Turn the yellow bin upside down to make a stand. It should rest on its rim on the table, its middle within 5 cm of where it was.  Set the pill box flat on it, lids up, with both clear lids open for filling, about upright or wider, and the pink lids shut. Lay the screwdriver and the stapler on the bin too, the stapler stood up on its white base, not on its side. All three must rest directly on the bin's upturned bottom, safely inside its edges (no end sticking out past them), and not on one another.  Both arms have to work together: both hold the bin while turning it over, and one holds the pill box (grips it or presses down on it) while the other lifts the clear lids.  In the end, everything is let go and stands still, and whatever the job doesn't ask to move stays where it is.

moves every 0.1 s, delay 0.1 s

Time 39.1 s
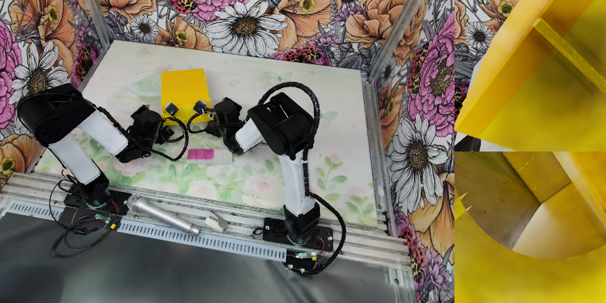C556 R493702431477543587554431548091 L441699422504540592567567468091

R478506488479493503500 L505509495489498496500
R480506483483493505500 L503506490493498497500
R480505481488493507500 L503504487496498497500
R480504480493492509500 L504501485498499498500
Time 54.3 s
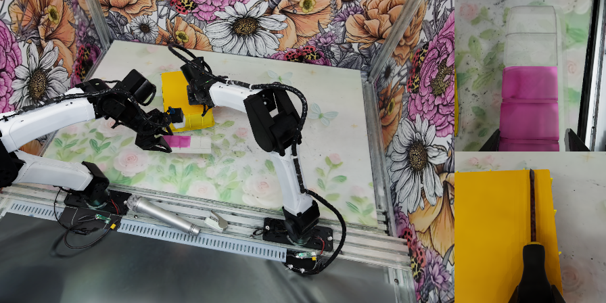C556 R479690441488571570599500517025 L460677377556583499500499400054

R499506494498498499524
R499504495498498499521
R500502496
R501502496
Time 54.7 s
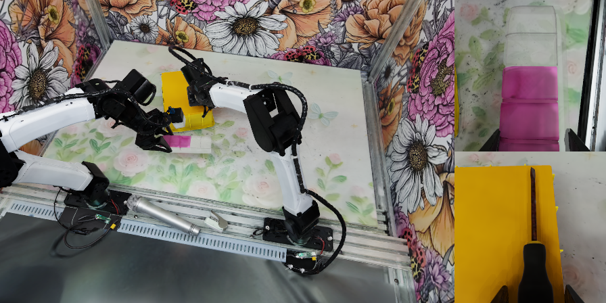C556 R478691441488571569598499518048 L460677377557582499500499400054

R501502496
R501502496
R501490496498500500533
R502479496498500499533
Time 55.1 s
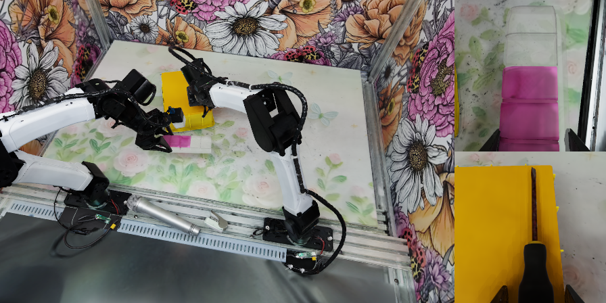C556 R478691441488571569598499519055 L460677377557582499500499400054

R502465497499500499517
R500450500
R503435498503498503515
R507427493505495504515
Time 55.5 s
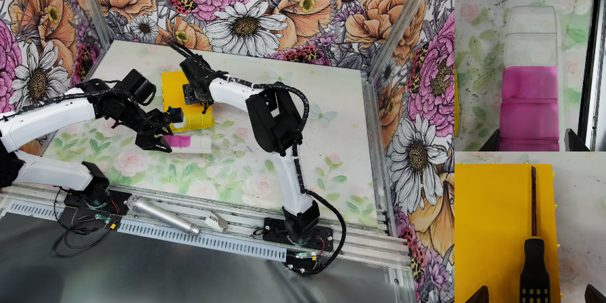C556 R479686439488574566598498520083 L460677377557582499500499400054

R516428480507489506508
R523432472508483508500
R527451467508480509500
R523466468509477510500
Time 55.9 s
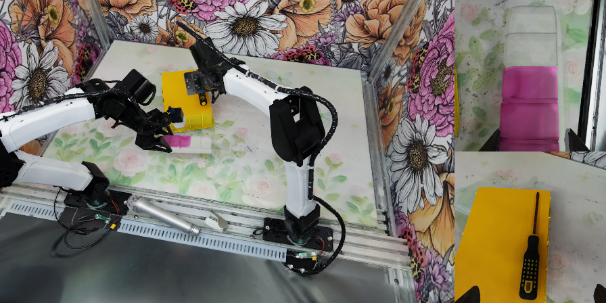C556 R484667431476571566595503531094 L460677377557582499500499400054

R509479481508482508500
R505487480509480509500
R506489478511478511500
R506489482510482509500
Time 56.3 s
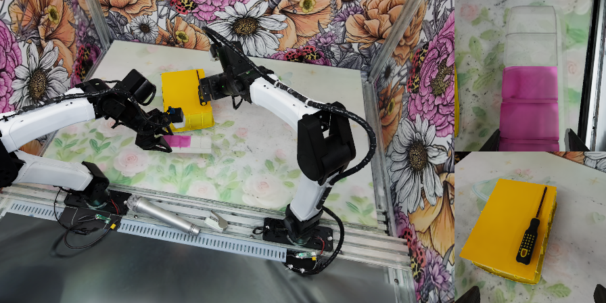C556 R491663423462567564589507545094 L460677377557582499500499400054

R508482482512481511500
R505478481514478512500
R503484482511482510500
R505486480511481510500
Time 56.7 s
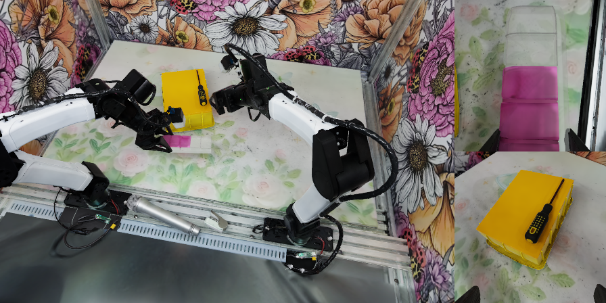C556 R498666413445561557577513562094 L460677377557582499500499400054

R503487477513478511500
R505493468513474512500
R507494465513473513500
R501493465514471513500
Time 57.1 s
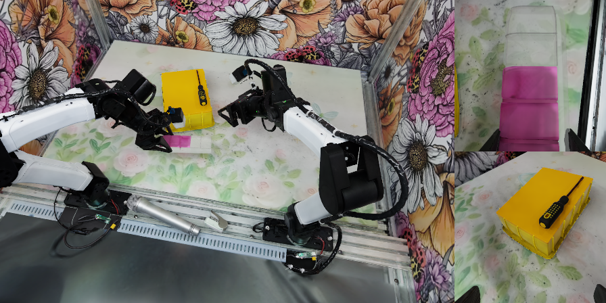C556 R502668406432554550566515573094 L460677377557582499500499400054

R497494463515470514500
R495497462515469514500
R494499462515469514500
R492500462515470513500
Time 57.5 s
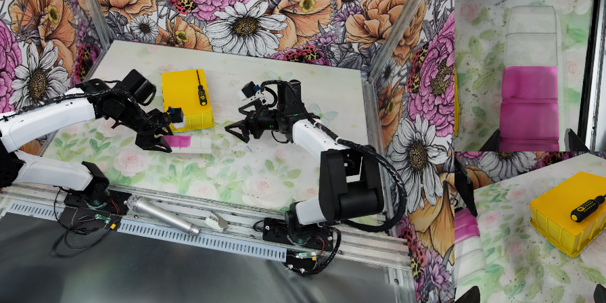C556 R505671394414540532541516590094 L460677377557582499500499400054

R491504462514470513500
R487510462512471513500
R485514462510472513500
R488509471506480510500
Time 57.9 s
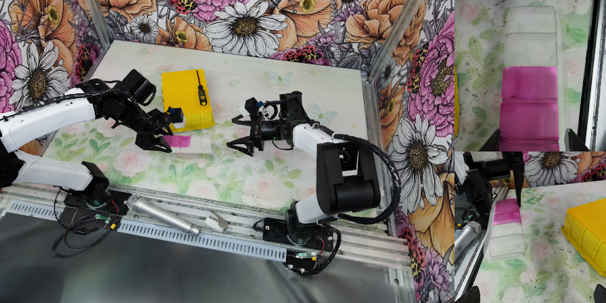C556 R502674383405527512514507599094 L460677377557582499500499400054

R482505479505486508500
R478503486503490506500
R475504490502492505500
R479500497501495504500
